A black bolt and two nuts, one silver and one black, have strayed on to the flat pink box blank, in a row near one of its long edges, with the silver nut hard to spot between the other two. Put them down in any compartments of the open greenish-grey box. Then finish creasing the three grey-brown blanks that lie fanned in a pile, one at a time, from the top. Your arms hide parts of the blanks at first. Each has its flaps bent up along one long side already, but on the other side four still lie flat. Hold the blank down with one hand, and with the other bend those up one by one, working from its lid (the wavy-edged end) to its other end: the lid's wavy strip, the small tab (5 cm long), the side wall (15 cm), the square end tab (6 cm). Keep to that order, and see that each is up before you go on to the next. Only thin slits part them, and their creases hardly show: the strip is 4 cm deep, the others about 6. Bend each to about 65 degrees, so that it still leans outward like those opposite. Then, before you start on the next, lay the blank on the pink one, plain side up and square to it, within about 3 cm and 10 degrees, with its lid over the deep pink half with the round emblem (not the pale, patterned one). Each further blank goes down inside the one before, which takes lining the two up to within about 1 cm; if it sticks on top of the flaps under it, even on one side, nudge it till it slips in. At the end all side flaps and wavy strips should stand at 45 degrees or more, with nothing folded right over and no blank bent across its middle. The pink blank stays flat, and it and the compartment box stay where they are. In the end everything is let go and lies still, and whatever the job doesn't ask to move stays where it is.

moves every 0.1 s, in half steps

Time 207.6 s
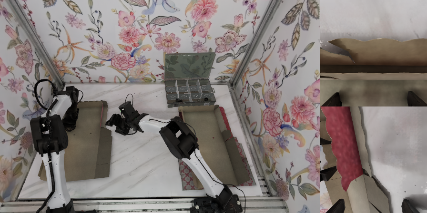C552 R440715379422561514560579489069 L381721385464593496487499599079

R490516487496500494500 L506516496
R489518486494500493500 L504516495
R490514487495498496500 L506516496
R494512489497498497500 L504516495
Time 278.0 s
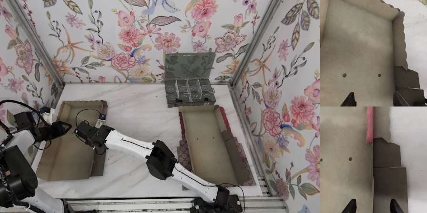C552 R427708359467582547594535505041 L393698367532569565587451508046

R497506501499500502494 L503504499
R499510502500500500494
R499510502500500500494
R499508502500500500494
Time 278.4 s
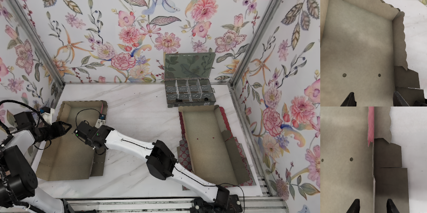C552 R427708359467581548593535505032 L393698367532569565587451508046

R500506500500500500494
R500506500498500499494
R500504500498500499494
R500500500500500500494
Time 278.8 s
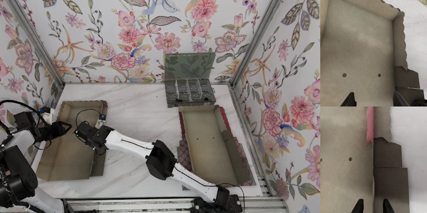C552 R427709359467581547593535505024 L393698367532569565587451508046

R500500500500500500494
R502500501500500500494
R502500501500500500494
R502500501500500500494
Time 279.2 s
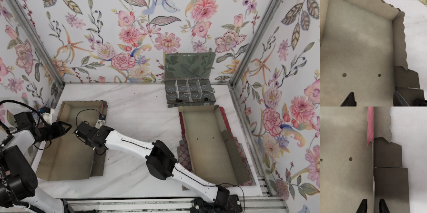C552 R427709359467581547593535505015 L393698367532569565587451509046

R502500501500500500494
R500500500500500500495
R499496502500500500495
R499494502499500502495
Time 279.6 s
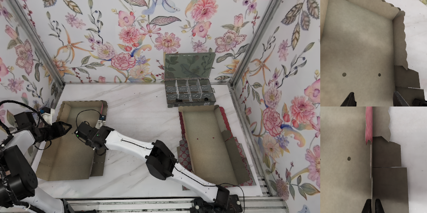C552 R427710359467582547594535505005 L393698367532569565587451509046

R499494502499500502495
R499496502
R499496502
R499496502
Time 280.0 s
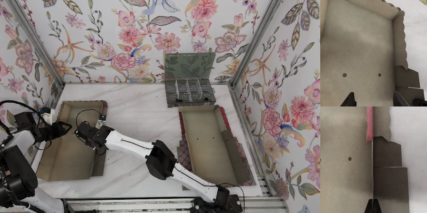C552 R427710359467582547593535505002 L393698367532569565587451509046

R499496502
R500486500500500500507
R501476498
R503472497
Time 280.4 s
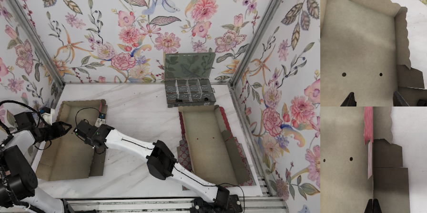C552 R427706359465581547593537505002 L393698367532569565587451509046

R505476493
R517488492500500491500
R526498491499500487500
R536508492500500480500
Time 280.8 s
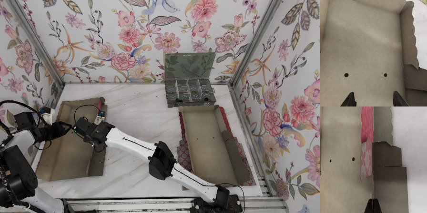C552 R428702359466581547593536505002 L393698367532569565587451509046

R544506493501500477500
R550500495502500475500
R554490497505500474500
R560480502506500481500
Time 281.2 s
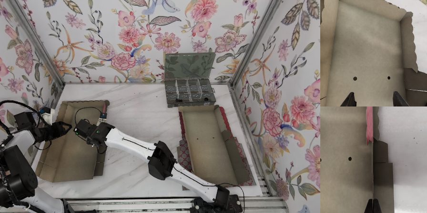C552 R433706358474585545596526505002 L393698367532569565587451509046

R570476504506500487500
R573466508506498496500
R557446520511498509500
R528448521512498512500
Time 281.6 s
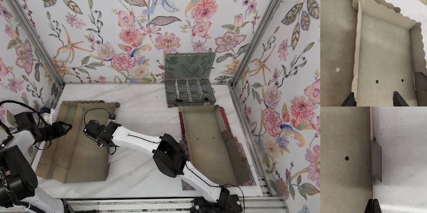C552 R446707357482588544598518504002 L393698367532569565587451509046

R520458515511496514500
R516466509510496511500
R527472503508496508500
R517464505508496508500
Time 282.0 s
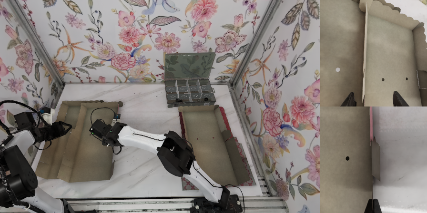C552 R451708358480587545598520505002 L393698367532569565587451509046

R512460507507496509500
R513462506507496509500
R516466503506496507500
R519468502506496507500
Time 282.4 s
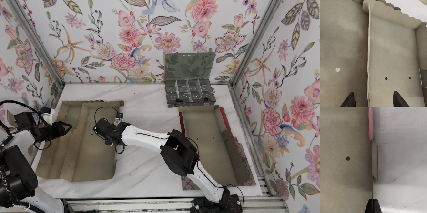C552 R453707359479587545598521505002 L393698367532569565587451509046

R516468503506496507500
R517470501506496507500
R513470501506496507500
R506470501507496505500
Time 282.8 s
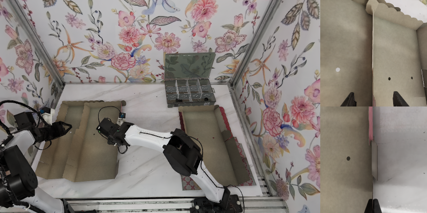C552 R456707359478586545597522506002 L393698367532569565587451509046

R502470501507496505500
R500470500505498504500
R500470500505498504500
R500470500505498504500
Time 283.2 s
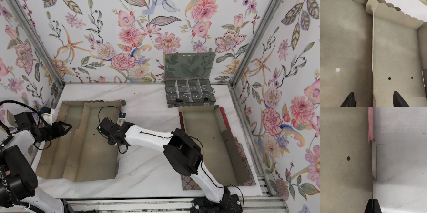C552 R456706359477586545597522506002 L393698367532569565587451509046

R500472500505498504500
R500480500
R503492499
R503504499
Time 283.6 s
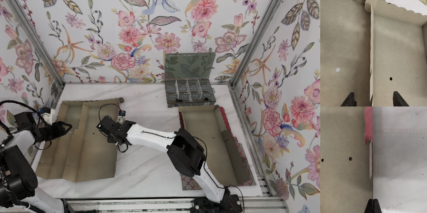C552 R455702359475585547597525507002 L393698367532569565587451509046

R503508499
R500506500
R500504500
R500504500
R500504500
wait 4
R502504501 L509526508
L519554517
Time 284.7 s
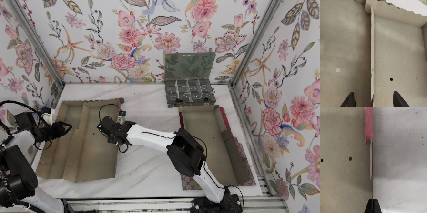C552 R456702359475585547597524507002 L393700367533569565587451508046

L520562520499498502500
L530562522
L532548522505496504500
L519526521508496506495
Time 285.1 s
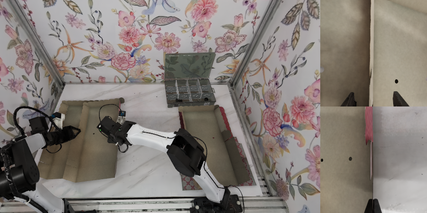C552 R456702359475585547597524507002 L400711368535570562586450509045

L504510517507494505495
L488494517507494505494
L487490514507496505494
L490492509503496503494
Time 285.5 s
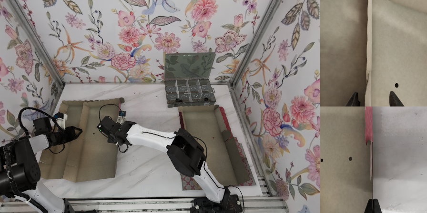C552 R456702359475585547597524507002 L401712369533569564586450509036

L491494507503498503494
L493496506501498503494
L494496504501498503494
L497496503501498503494
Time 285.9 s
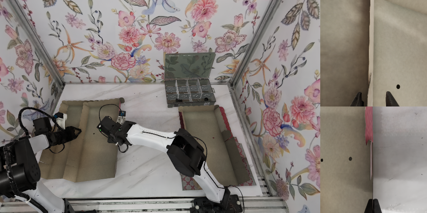C552 R456702359475585547597524507002 L401712370532569565587451509028

L497496503502500501494
L498496504502500501494
L499496502502500501494
L499496502502500501494
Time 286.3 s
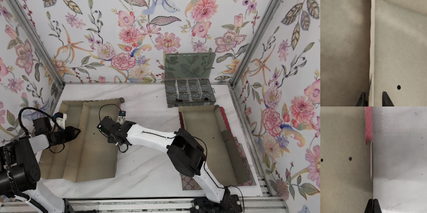C552 R456702359475585547597524507002 L400712370531569565587452510019

L499496502500500500494
L500496500500500500494
L500496500500500500494
L500496500500500500495
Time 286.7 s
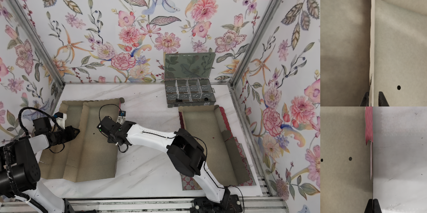C552 R456702359475585547597524507002 L400712370531569565587452509011

L500496500500500500495
L500496500500500500495
L500496500500500500495
hold
